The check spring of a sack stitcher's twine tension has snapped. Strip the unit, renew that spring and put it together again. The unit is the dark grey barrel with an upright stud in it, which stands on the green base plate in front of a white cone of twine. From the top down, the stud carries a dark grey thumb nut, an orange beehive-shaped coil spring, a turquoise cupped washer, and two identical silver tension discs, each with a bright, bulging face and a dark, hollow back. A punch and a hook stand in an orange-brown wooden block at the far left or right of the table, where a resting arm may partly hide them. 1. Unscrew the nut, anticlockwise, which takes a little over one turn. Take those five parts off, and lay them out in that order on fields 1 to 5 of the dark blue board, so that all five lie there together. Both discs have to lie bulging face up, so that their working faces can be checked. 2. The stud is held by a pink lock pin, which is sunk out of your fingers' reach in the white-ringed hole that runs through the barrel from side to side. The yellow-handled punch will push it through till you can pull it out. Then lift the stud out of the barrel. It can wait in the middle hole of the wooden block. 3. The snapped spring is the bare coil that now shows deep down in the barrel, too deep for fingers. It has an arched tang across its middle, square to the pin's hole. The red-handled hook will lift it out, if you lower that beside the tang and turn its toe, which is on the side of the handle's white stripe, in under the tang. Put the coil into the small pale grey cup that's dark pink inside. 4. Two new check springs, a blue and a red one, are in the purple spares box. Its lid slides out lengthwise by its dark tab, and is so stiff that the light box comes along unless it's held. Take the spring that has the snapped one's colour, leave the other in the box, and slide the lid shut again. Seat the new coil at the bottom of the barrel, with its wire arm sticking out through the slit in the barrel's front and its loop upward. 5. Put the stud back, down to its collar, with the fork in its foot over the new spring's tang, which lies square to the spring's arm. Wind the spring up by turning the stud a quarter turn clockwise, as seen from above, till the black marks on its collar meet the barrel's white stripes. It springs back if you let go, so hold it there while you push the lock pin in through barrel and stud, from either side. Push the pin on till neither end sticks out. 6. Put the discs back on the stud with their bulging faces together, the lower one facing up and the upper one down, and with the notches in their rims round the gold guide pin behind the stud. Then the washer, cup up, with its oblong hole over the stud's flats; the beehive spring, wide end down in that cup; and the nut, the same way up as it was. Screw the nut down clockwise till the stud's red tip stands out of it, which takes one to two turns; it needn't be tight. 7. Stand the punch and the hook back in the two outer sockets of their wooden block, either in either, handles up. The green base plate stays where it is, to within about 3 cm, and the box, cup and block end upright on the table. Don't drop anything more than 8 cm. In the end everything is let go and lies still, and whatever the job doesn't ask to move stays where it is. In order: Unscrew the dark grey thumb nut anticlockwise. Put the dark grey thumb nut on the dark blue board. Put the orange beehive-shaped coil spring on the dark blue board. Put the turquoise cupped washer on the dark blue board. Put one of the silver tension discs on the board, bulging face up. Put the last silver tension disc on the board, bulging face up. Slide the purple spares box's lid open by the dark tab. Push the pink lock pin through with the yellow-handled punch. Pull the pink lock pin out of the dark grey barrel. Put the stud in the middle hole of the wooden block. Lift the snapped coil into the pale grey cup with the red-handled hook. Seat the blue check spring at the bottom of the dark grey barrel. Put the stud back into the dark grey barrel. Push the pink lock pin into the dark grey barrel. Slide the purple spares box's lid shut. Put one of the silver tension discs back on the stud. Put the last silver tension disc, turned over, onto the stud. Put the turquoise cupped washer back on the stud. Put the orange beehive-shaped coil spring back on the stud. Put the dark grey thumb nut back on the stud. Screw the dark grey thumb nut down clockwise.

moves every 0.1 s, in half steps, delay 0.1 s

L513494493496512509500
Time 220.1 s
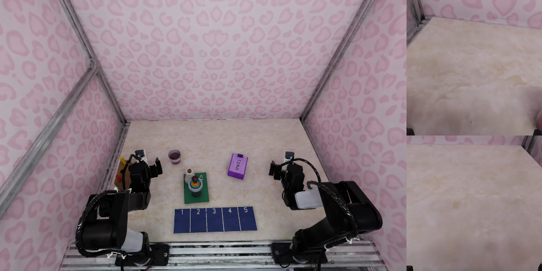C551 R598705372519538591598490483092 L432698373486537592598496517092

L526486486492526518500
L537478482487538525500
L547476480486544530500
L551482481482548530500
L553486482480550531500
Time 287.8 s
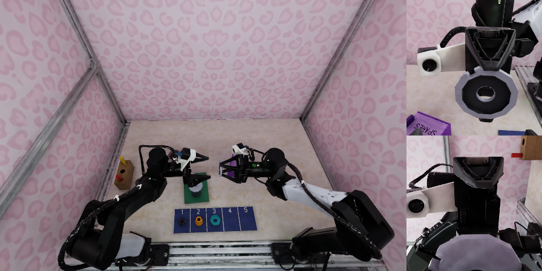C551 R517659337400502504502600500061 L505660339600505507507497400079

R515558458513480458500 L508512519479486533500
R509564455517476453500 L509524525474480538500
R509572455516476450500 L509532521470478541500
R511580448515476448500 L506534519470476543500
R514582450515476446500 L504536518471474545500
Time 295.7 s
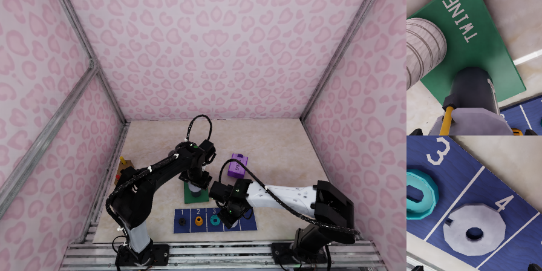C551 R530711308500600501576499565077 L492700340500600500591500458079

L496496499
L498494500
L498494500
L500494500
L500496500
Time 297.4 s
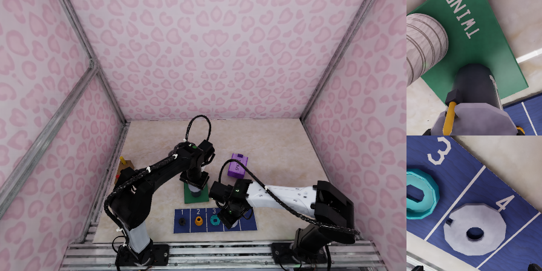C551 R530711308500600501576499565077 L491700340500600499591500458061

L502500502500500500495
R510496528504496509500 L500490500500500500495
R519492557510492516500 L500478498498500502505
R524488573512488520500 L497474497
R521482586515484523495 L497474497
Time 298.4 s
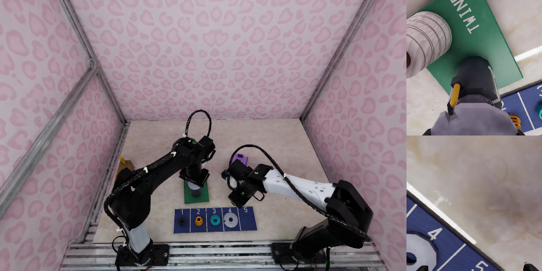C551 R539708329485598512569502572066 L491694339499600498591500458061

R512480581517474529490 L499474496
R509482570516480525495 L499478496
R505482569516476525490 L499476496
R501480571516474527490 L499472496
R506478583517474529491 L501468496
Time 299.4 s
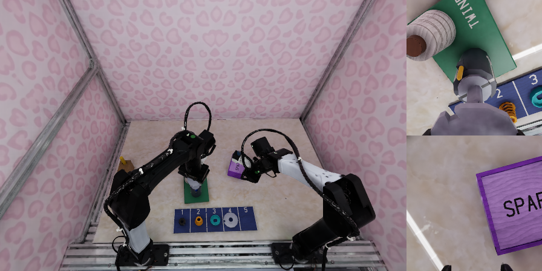C551 R548704357460589521553504585037 L491684340500600499591500458061

R500480576518476527500 L503478495
R500478578519474529500 L507478492498500500500
R505476589519474531500 L509474492
R506480574516480527500 L507482492
R505484571516478527500 L526486480497504503500
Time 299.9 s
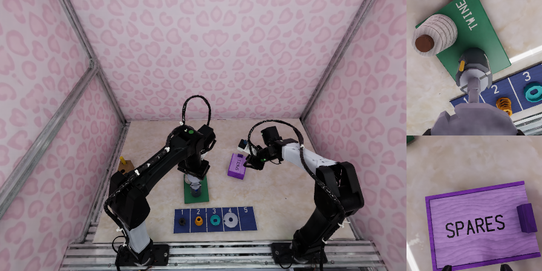C551 R553702372448582524544502590037 L491677340501600501591499458061

R505488572517476529500 L549484469497508503500
R506492576517476529500 L560484465497508503500
R507496552511482524500 L562506464498506502500
R496494521506488517500 L559532463497504503500
R489490504503490514500 L565550461497504503500
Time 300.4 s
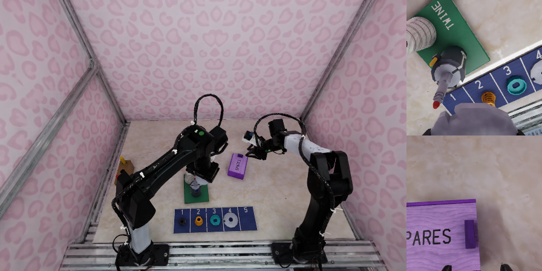C551 R555701383438575524536499593037 L501674335501600501588499452061

R486490503503492512500 L552548474
R489492504501494512500 L555554478498502502500
R491494504500496510500 L559558479500502500500
R493498504498498509500 L566566473500504500500
L557558478
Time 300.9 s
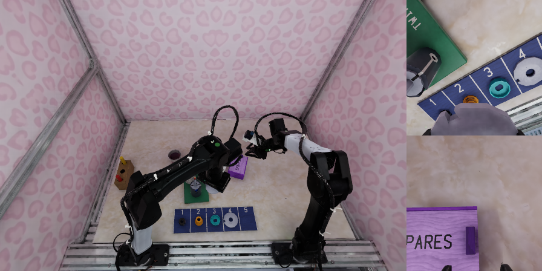C551 R554700384434572524533499595037 L511682328500600499586500448061

L558558477502502500500
L563560478502502498500
L568568473502504500500
L558560475
L556562476500504500500
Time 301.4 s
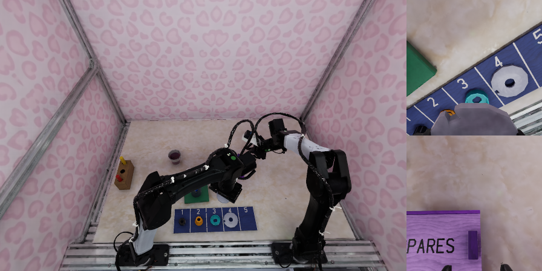C551 R553700384433570522532500595037 L524692322500600499583500444061

L558560475500504500500
L567566471
L558556475502504498500
L564552476503504495500
L568548475503504493500
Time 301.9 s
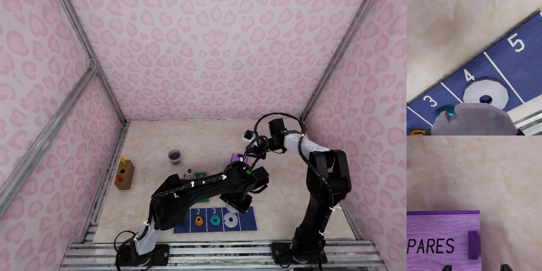C551 R553700384433570522532500595037 L532702317498600499581501441061

L576556471501504496500
L562552474
L554550476502504498500
L547542482
L550540483503502495500
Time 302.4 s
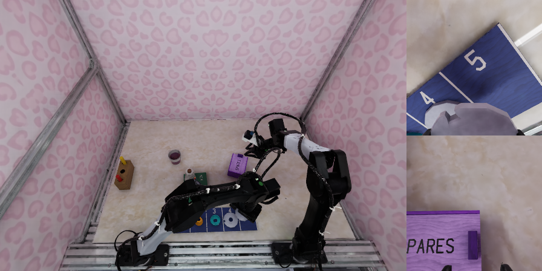C551 R553700384433570522532500595037 L542710312498600499578501438061

L542536485
L530538487
L521536493
L516536497
L514536497
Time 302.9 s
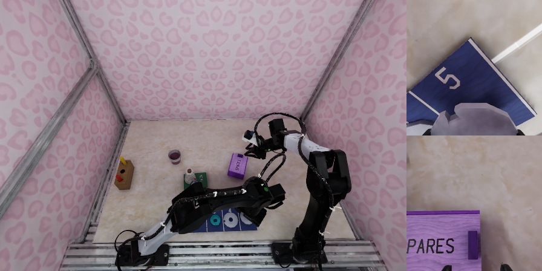C551 R553700384433570522532500595037 L548715310500600500578500437061

L509536496
L503540493
L500542492
L496544493
L498540492
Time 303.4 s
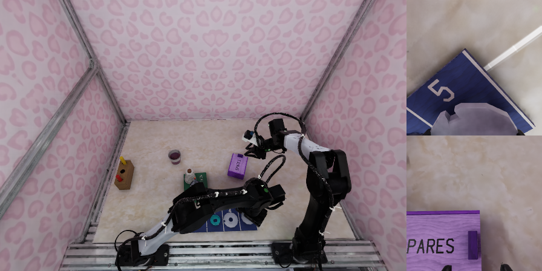C551 R553700384433570522532501595037 L548718311501600500578499437061

L498534492
L498528492
L498526490
L496526491
L496526491
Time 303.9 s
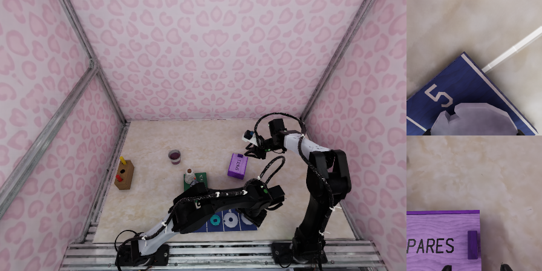C551 R553700384433571522532500595037 L549719311502600500578499438061

L496524493
L499516494
L502506498
hold
hold
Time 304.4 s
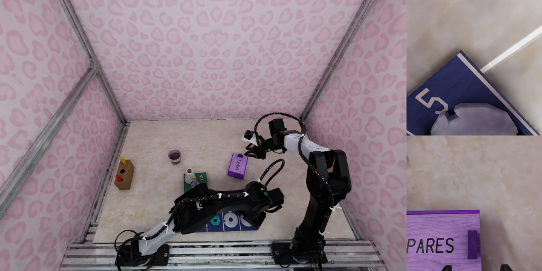C551 R553700384433571522532500595037 L548722310500600500578500437061

L500500500498502500517
L500502500498502502517
L498502502500502502511
L493502504
L493502504
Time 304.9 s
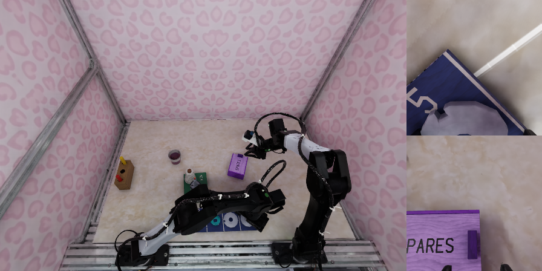C551 R553700384433571522532500595037 L549721309501600499577499437077

L493502504
L493488504
L490474502
L493452504
L500430508
L503424534514494489500
L499432560523490485500
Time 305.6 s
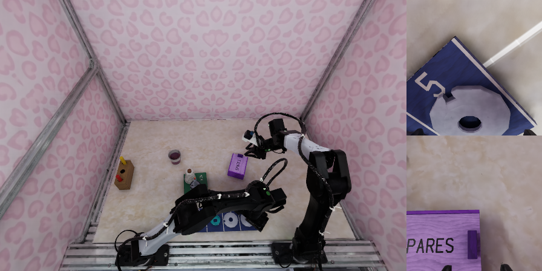C551 R553700384433571522532500595037 L549717309498600499577501437077

L490440584534486478507
L498436603545484470507
L510436582538488469500
L523434585542488466500
L524438591545486464500
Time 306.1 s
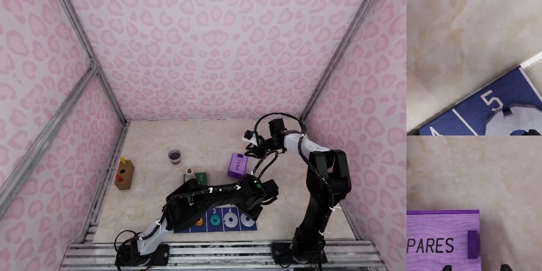C551 R553700384433571522532500595037 L543715320501599514581507442084

L518444574536488470500
L517436586540486467508
L521430596547486461508
L519432578540490467500
L519428588543488464500
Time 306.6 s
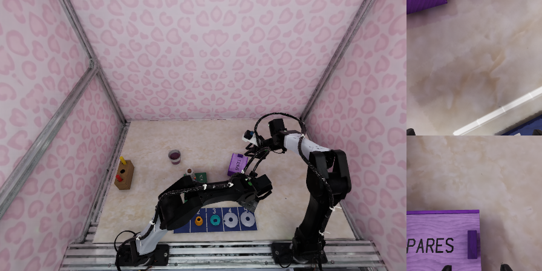C551 R553700384433571522532500595037 L542715333508595531586509450091

L523422597547488461500
L515422609553484460500
L515416617559482459500
L522416591547488463500
L523414587547488463500
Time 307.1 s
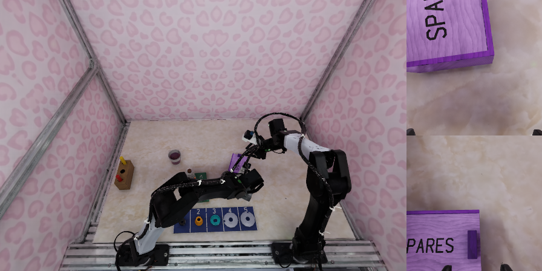C551 R553700384433571522532500595037 L540714348515585551590510458091

L523412585547488463500
L517416580545488464500
L514428575540490467500
L516434564536492470500
L518442555533492472500
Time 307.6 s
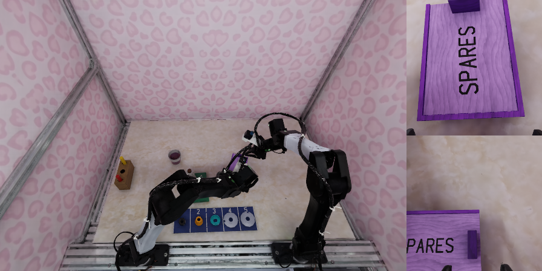C551 R553700384433571522532500595037 L540712360520571567593507465091

L516450548529494475500
L515460542526494478500
L512468534520494481500
L510474527517496484500
L509476523515496486500
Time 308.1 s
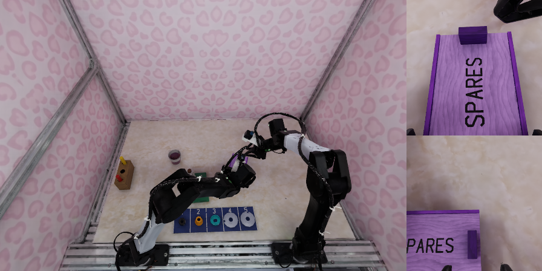C551 R553700384433571522532500595037 L541711364523564573594504467091

L508478519514496487500
L506482517514496487500
L505478515512496489500
L505474515512498489500
L508466517512498487500
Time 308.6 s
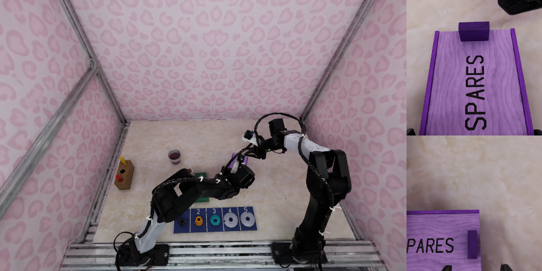C551 R553700384433571522532500595037 L541713365523563574595504468091

L508466517512498487500
L507466515510498488500
L507468515510498490500
L507470513510498490500
L504472509509498492500
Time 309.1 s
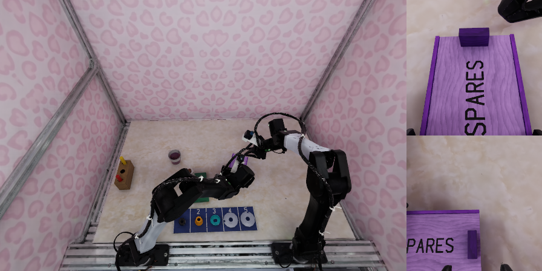C551 R553700384433571522532500595036 L542712366524561575595502468091

L503478505505498495500
L503480503
L502482502
L502484502
L504484501
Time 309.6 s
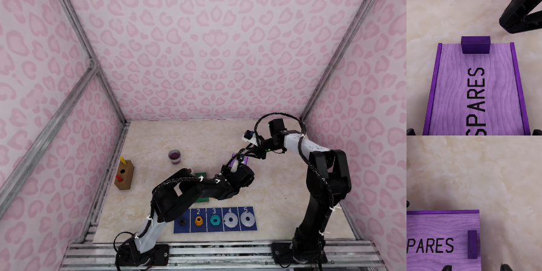C551 R553700384433571522532500595036 L542711367524559577595502469091

L504486501
L502488502
L502494502
L502496500
hold
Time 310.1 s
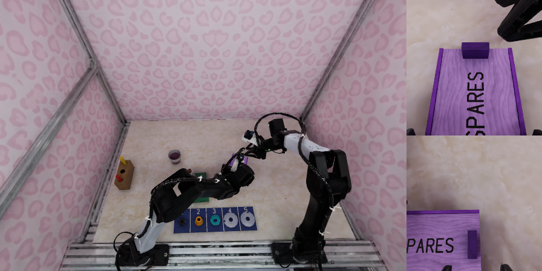C551 R553700384433571522532500595036 L542709367525558577595501469091

hold
R488512503502500500500 L505504497500500498500
R475522507 L509508494501502496500
R477522507 L507510494
R474536504500498500500 L507520494
R473542500 L505532493
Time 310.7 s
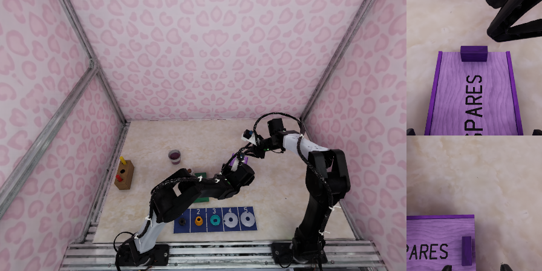C551 R552701386433570524533498595036 L543708367526557578595500469091

R479540496 L503536493
R483538496 L500548490
R485532495 L496560489495500505500
R487530497 L493568487495500507500
R487530495 L491570488493500508500
